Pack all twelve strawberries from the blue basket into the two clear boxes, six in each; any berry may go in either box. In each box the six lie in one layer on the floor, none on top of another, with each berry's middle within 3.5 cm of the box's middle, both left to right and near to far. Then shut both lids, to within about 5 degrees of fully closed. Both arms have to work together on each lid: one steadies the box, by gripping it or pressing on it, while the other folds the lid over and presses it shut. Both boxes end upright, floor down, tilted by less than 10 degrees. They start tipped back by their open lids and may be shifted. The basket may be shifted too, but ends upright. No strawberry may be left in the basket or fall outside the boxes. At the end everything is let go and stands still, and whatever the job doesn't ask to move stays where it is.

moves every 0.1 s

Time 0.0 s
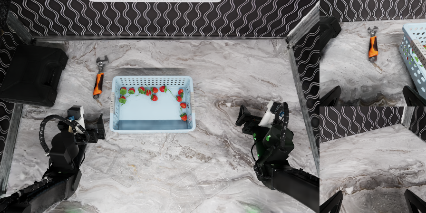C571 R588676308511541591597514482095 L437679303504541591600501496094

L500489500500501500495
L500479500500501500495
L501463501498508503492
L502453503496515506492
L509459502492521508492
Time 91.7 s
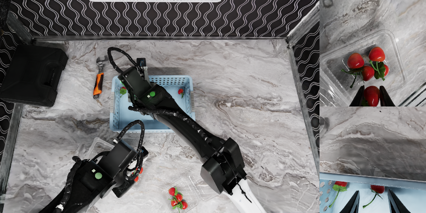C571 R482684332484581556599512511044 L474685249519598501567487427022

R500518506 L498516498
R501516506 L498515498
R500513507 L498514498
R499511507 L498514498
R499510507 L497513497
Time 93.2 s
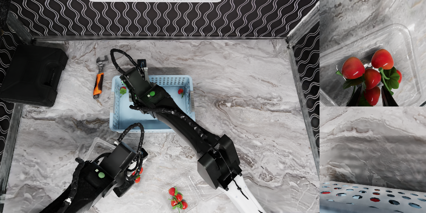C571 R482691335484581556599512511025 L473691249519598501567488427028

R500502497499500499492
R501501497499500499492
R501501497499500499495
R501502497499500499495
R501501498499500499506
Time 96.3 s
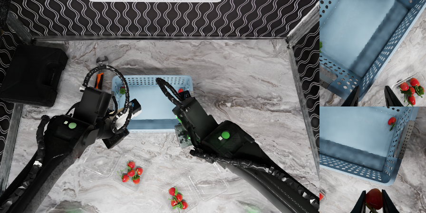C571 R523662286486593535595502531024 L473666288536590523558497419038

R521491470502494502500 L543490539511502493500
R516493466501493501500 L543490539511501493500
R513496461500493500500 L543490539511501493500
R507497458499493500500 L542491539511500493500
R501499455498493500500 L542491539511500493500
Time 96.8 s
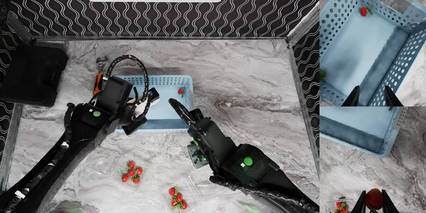C571 R530661274486593533593501537024 L486667298542586528555500417038

R494500454498493500500 L541491539511500493500
R491501455497495499500 L541490539511500494500
R487502457498496499500 L541490539511500494500
R486502460498498499500 L542490539511500494500
R493501474 L530491530509499495500
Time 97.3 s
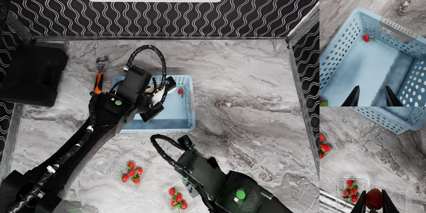C571 R524663255484595525587501549024 L501667311548581534553504415038

R493500478500502500500 L527491527509499495500
R493500480501502500500 L525491526508499496500
R491501477501501500500 L528491527508499496500
R494501484 L523491522507499496500
R497501488501502500500 L520493518507499497500
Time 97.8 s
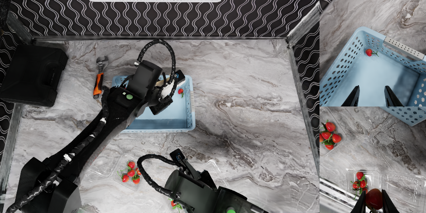C571 R520663247484596524586502550024 L508668317551578537552506415038

R498502490 L517492517506499497500
R497502489500501499500 L518491519507499497500
R497503491 L518492517506499497500
R498503492 L517492516506499497500
R497501493 L516492515506499497500
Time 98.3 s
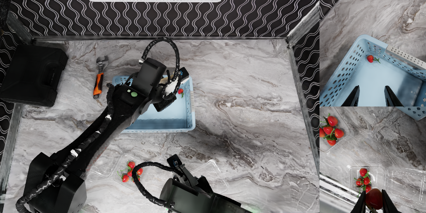C571 R518664243485596522586501550024 L511668320552576539552508415038

R496499493501500500500 L516492515506499497500
R497500494 L515492515506499497500
R498499496 L514492513505499498500
R498498499 L511492511505499498500
R499497500 L510492509505499498500
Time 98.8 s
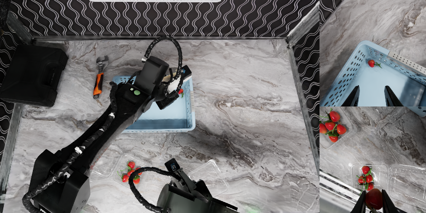C571 R517664240486597522586501551024 L513668322553575540552509415038

R499497501 L509493508504498498500
R499497501 L508493508504498498500
R499497501 L508493508504499498500
R499497501 L507494507504499498500
R499497501 L505495506503499499500
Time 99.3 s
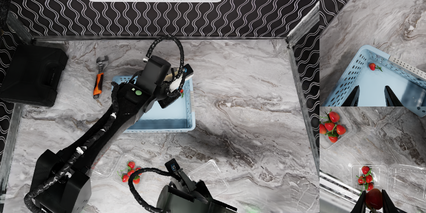C571 R517664240486596523586500551024 L515666324553573542553510416038

R499498501 L502498504
R499498501 L501499502
R499498501
R499498500
R499498500
R501511499501506501500 L504513503
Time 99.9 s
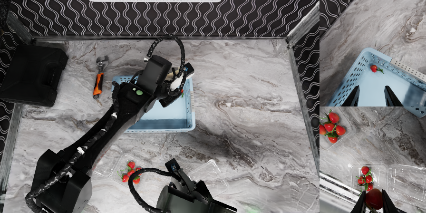C571 R517664240486596523587500550024 L516666325553573544553511416038

R502524498500512501500 L508525506
R505537497500517500500 L512537508
R506544498499519500500 L513541509
R502533500500515500500 L509525507
R499531501500510501500 L509518509
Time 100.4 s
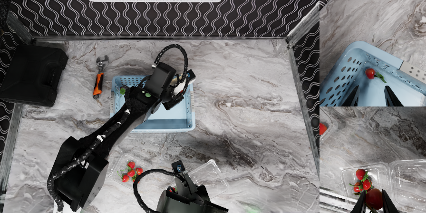C571 R520675239491596525593500536024 L519680326552575541553510416038

R497527502501505501500 L509511510503500498500
R499530501 L510513510503500498500
R501525501 L507513506
R500521501 L505513504
R500519501 L505509504
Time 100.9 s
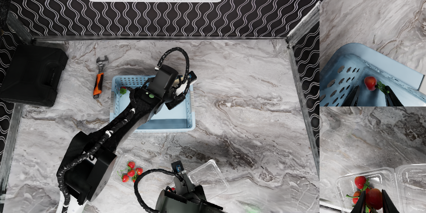C571 R518682239490596526595501532024 L521686329553574542553510416038

R502520500 L505507505
R504520500 L504508504
R504518500 L504508503
R503517500 L503509503
R504518500 L503508503
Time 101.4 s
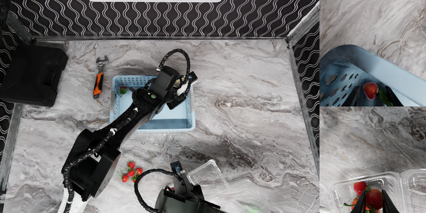C571 R518686240489596527595502532024 L523690330553573543553511416038

R505517499 L503507503
R505514499 L502504502
R505511499 L502501501
R505510499499500498514 L501501500500500500495
R506510499499500497507 L501501500500500500495
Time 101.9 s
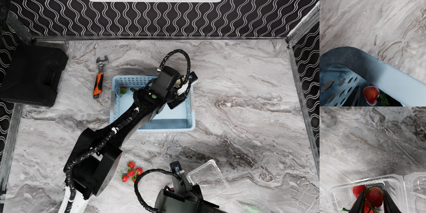C571 R517688240488596527595503532031 L523691331553573543553511416035

R507510498499500497500 L501501499500500500492
R506508499499500497500 L500502500499500500492
R504505500 L500502500499500500492
R502502500 L499502499499500500492
L499501499499500500492
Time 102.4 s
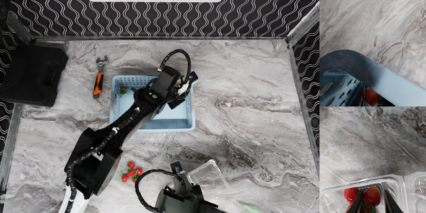C571 R519690239490596526595501532031 L524691331553573543553511416022

L499501499499500500492
L499501499499500500492
L499501499500500500495
L499501499500500500506
L499501498
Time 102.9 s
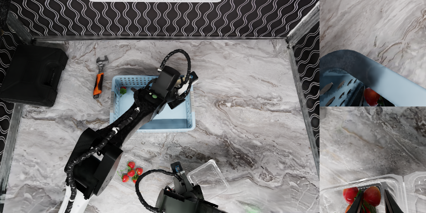C571 R519690239491596526595501532031 L524691331553573543553511416021

L499501499
L499501498
L499501498
R500489500 L496492496
R500479500 L492483493
R500459500 L487466488
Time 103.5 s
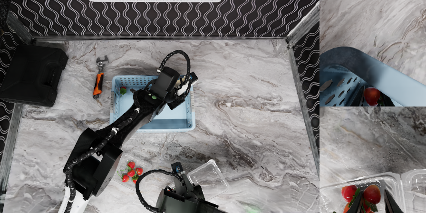C571 R520689239492596525595499532031 L523691330553573543553511416021

R497440502 L483449485
R498429504505494503500 L483435486499495500500
R504429504508489503500 L483427490499490499500
R515447514510486500500 L481433491497483499500
R520463524510485499500 L479444489495477500500
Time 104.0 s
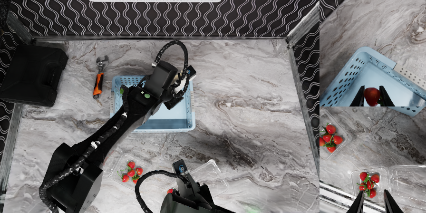C571 R518666241483593531592504539031 L519674325551574545559509419021

R520480534509486499500 L475454486493474501500
R518488539508487500500 L473458484493472501500
R514493539508485501500 L468463480494472501500
R509496538508483503500 L463468477494472501500
R501495540509481505500 L458478474494472501500
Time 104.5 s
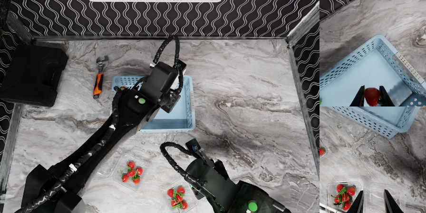C571 R529663259482591538587497548031 L508662318534579551582502443021

R495493541510480507500 L456486474494473501500
R486491543511479508500 L456490473495473501500
R479493544512479508500 L458490474495474501500
R472495543511479507500 L458488475496474501500
R466493543512480508500 L459487475497474501500
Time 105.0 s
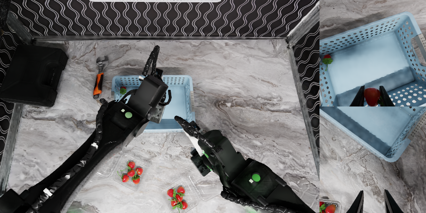C571 R530665273474587542579494561031 L495662308518584550595499467021

R461488543512482509500 L457489473496473502500
R456481545514483510500 L456490473496473502500
R452478544514484511500 L456491472496473502500
R452479542513485511500 L454492471495473502500
R452480540513485510500 L454492471495473503500
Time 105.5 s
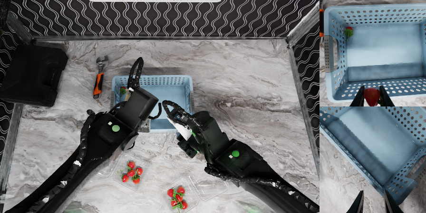C571 R517667287463582544567491574031 L481661297502589546600498500021

R453481539512486510500 L454493470495473503500
R453481539512486510500 L454494469494472503500
R453481538512486510500 L454495466494471504500
R453482538512486510500 L460495464494470504500
R454482537512486510500 L464496461493470504500
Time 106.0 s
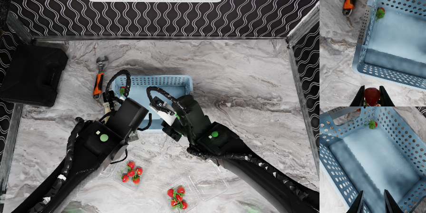C571 R503668300453576545557486581031 L469662286488592537595499531021

R454482536512486510500 L471497459493470504500
R454482536512486509500 L476498457493470505500
R454482536512485509500 L483499453493471505500
R454483535511485509500 L487499452493471505500
R466483524509488508500 L487497465495478505500
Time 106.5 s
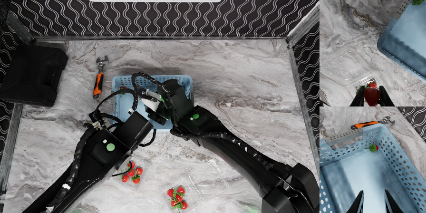C571 R489668312444569545546481587031 L466663272478595523580504560021

R469484521508489508500 L490496466495479505500
R472484519508490507500 L493497468495481505500
R470484523508490508500 L497498466494482504500
R476486517506492507500 L496498473494486504500
R479487514505492507500 L495498477494488505500
